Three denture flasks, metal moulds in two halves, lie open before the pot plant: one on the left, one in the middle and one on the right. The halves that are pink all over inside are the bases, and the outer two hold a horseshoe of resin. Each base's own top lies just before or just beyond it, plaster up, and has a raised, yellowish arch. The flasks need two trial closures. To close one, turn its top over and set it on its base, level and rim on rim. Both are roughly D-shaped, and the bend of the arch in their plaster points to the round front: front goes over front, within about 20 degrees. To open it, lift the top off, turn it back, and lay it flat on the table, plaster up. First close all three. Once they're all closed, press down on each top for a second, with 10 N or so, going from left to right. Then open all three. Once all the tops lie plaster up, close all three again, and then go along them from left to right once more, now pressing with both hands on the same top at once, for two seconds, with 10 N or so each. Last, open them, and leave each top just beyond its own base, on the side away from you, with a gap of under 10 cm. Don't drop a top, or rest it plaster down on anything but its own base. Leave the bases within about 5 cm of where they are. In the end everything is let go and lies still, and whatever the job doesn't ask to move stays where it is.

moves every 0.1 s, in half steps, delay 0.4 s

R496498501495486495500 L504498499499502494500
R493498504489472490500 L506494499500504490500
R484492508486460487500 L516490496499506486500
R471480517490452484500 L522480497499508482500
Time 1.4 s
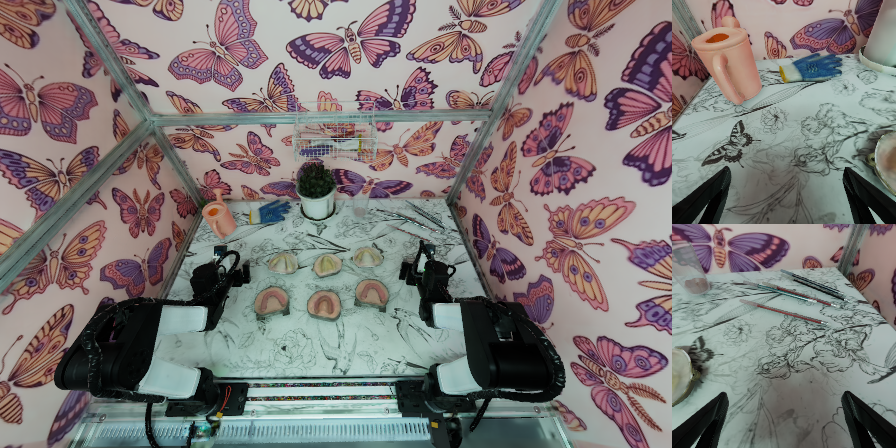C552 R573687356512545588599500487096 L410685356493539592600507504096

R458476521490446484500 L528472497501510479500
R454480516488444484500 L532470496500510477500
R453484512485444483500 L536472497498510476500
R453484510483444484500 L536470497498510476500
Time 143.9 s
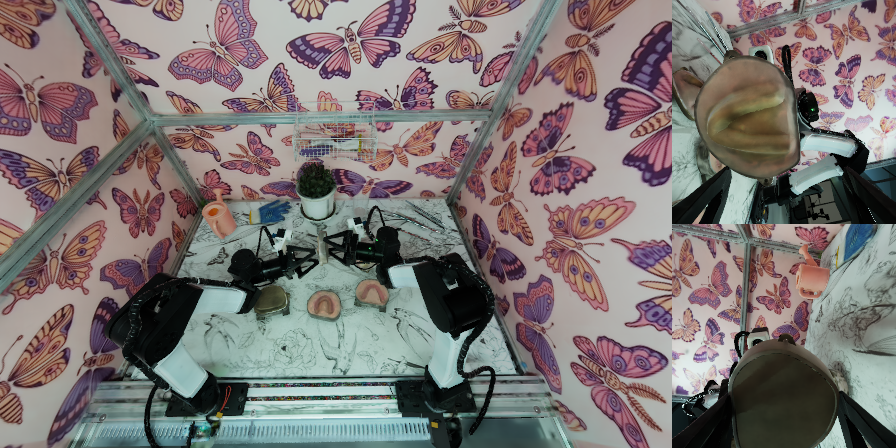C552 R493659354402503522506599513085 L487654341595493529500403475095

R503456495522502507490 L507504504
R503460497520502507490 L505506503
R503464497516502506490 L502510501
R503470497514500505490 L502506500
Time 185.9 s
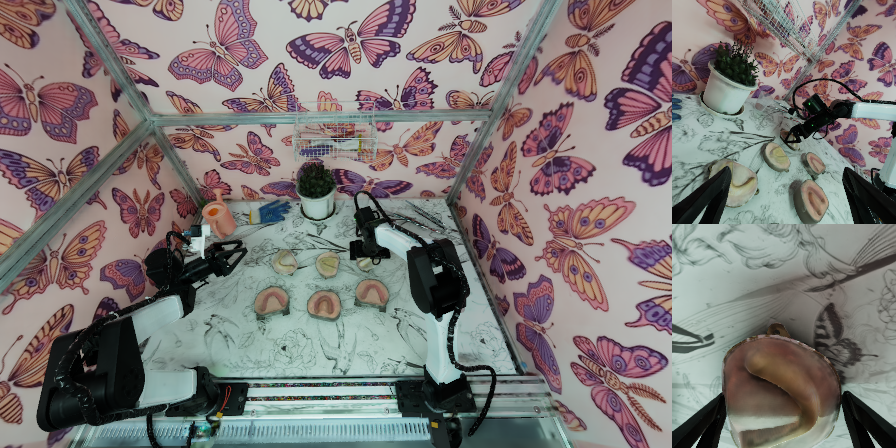C552 R530698368501597525600498504095 L433648347579499561550443435095

R500498500500500500473
R500498500500500500472
R500500500500500500473
hold
hold
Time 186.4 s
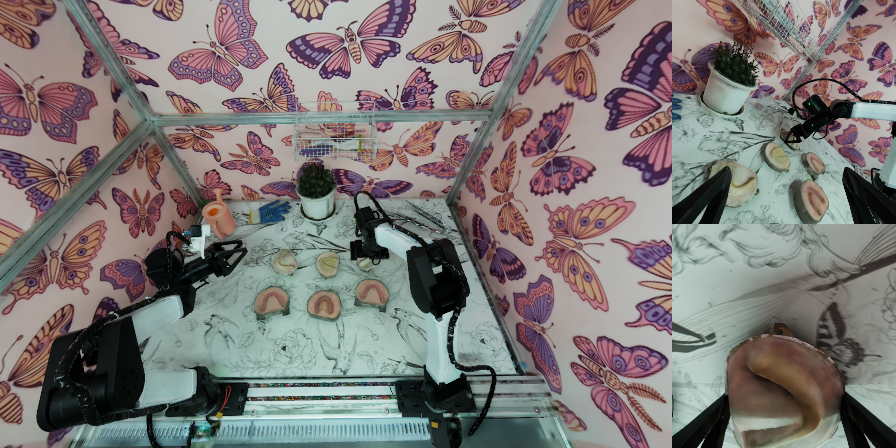C552 R530698368500597525600499504089 L433648347579499561550443435095

R498470507505500503490 L508498498495502497500
R495440514508500508490 L516498498492504494500
R495438514510500508490 L514498499492504494500
R490414519516500523490 L521498501487504491500
R488394517522500538490 L529498501485504489500
R483370515527500549490 L546496501482506484500
R480354511531500556490 L554496501479506483500
R469358508532498560490 L559494504477506481500
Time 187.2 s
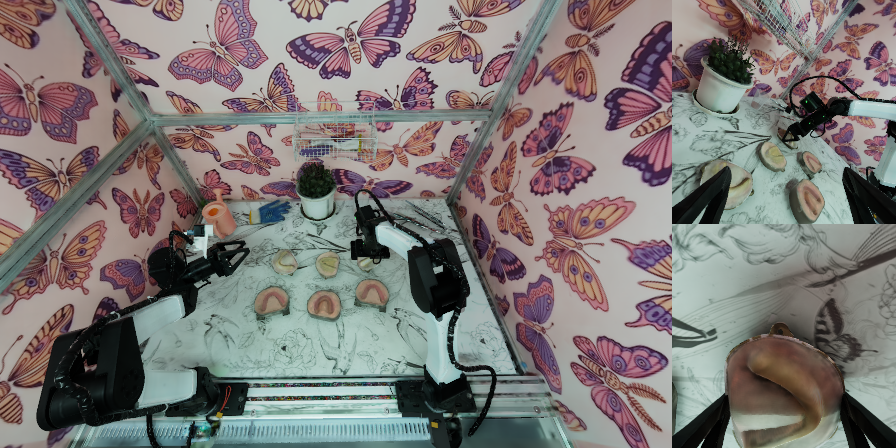C552 R530697367499597523600500504089 L435648347581499559547441434095

R462370503530496563490 L561496503474506480500
R456380499528496563490 L563496505474506480500
R454382497526496564490 L564494507474504480500
R450376496529496565490 L565490506474504480500
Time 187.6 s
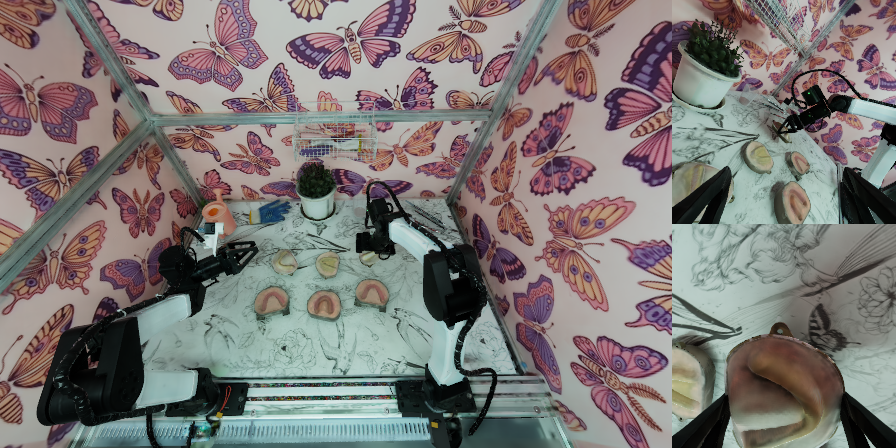C552 R531686368482595527598518501089 L444647346584498554540434436095

R448370497531496566490 L564486507474504480500
R445370493533496566490 L564488507476504479500
R442370492534496568490 L564490509474502480500
R440372490534496568490 L565490506474502480500
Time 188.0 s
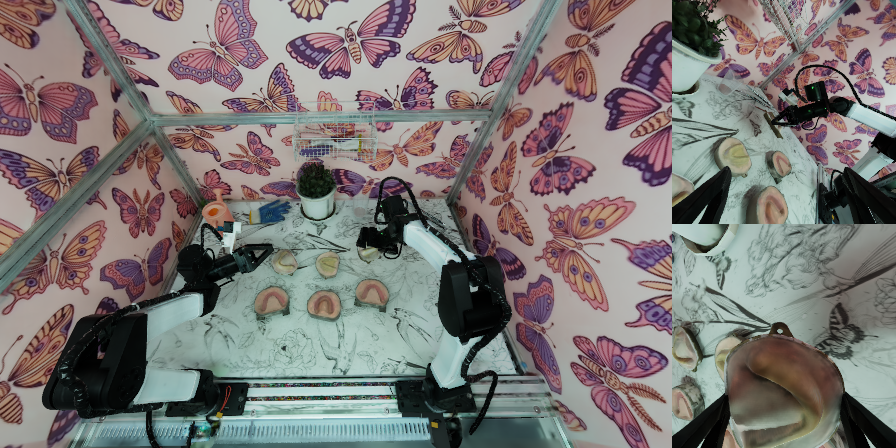C552 R529677365461586532591541501089 L456648346588497548530424442095

R437370487534496570490 L565486506476504479500
R437370487536496569490 L564486507476504477500
R436366485538496571490 L564488507476504477500
R436364485540494570490 L563486505476504477500
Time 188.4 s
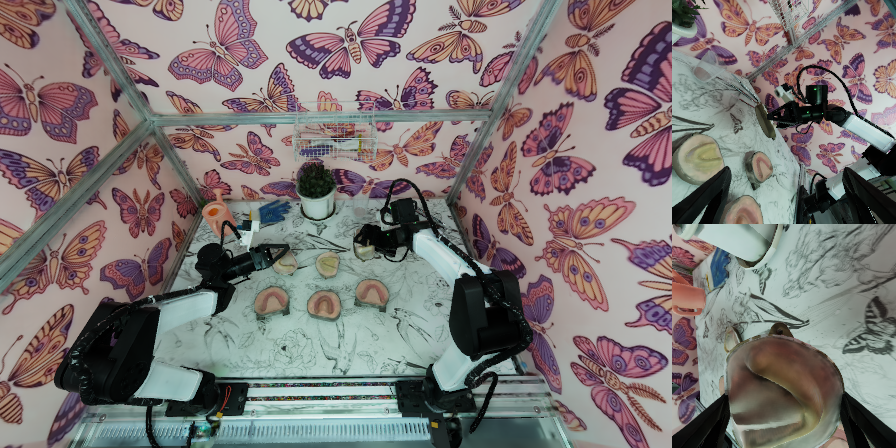C552 R524669362442573536579562500089 L468647345590496543520416450095

R436362485542494570490 L561484503476504479500
R446368489543492555490 L538484505483500484500
R451368487544492553490 L533488506484500485500
R457368486546492550490 L528492505484500485500
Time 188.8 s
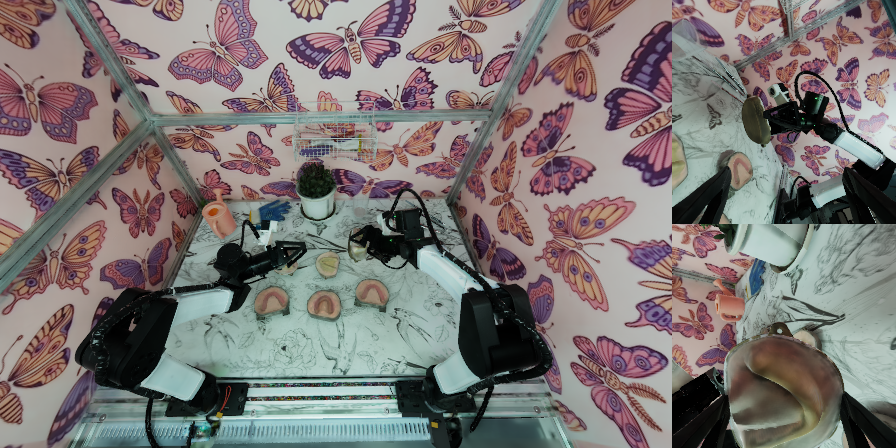C552 R519664358428555542560580498089 L481647345592492539510409459095

R460372481545492548490 L532494504484502487500
R467380482543492539490 L521494503487500491500
R471380483543492539490 L515492502489500490500
R475386482545494538490 L513492503492498492500
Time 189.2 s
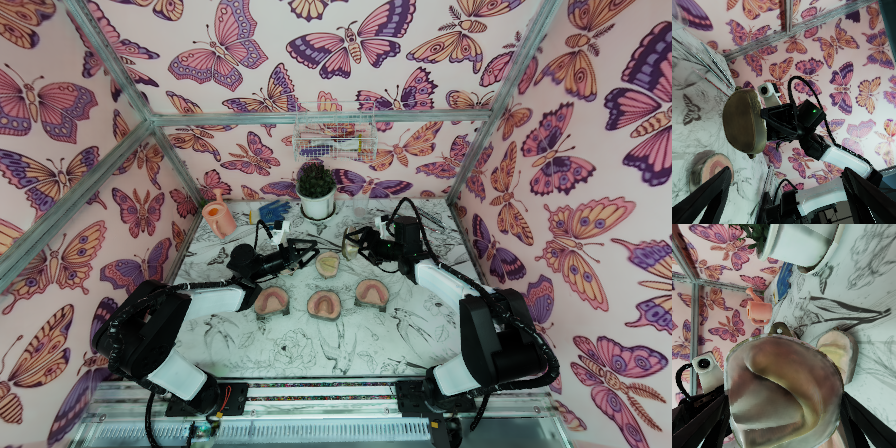C552 R513661357420538546542591499089 L489645344592489537502406466095

R476394479542494537490 L516496500492500492500
R476402477539494533490 L515498500492500492500
R479410483537494532490 L513498501494500493500
R486418485536496530490 L513496503495498495500
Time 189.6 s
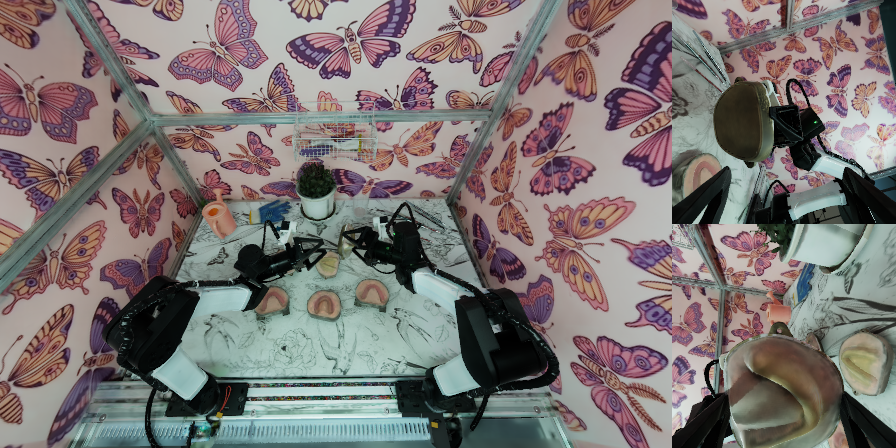C552 R510656356416524549529596503089 L493645344593487536498404471095

R490424486533496527490 L513494501
R492426485533496523490 L509496502
R492422485533496518490 L503500503
R492424485533496515490 L498502507
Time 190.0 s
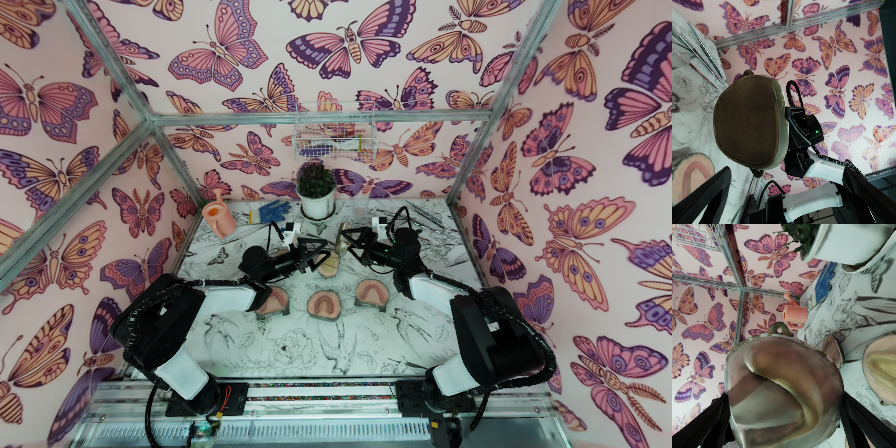C552 R507653355414512549518598508089 L496645343593486535495404474095

R494430483532496513490 L498502507
R494436483530496511490 L499502504
R494440485527496510490 L497502505
R497444488525498508490 L499502504
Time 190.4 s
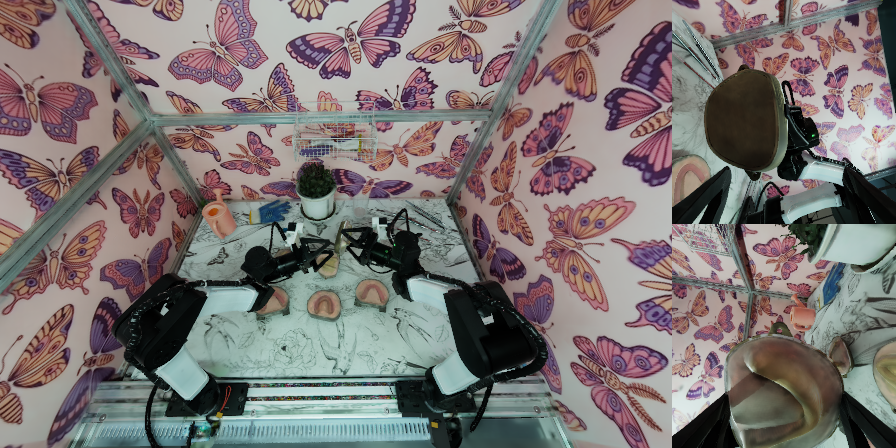C552 R507652355414507550513599509089 L498644343593485535495404474095

R500450490522500507490
R502456493520500505490
R503464495516500504490
R502476500511500503490
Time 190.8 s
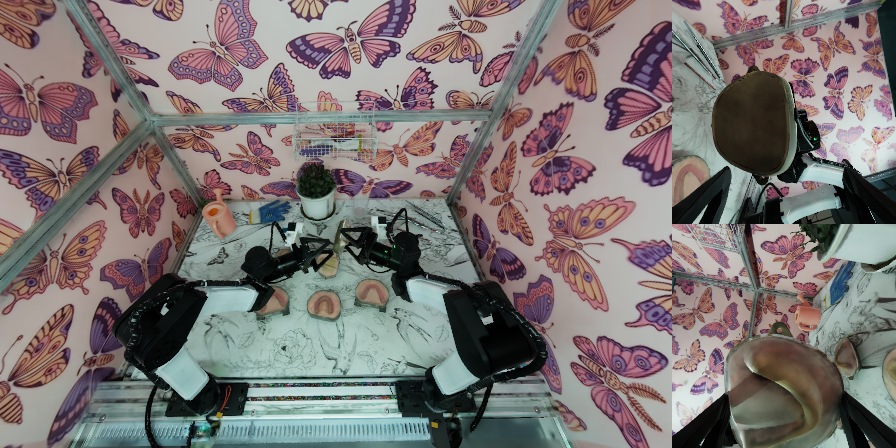C552 R506649355413503549511599513089 L498645343592485536495403475095

R502490501
hold
R501502504
R501504504
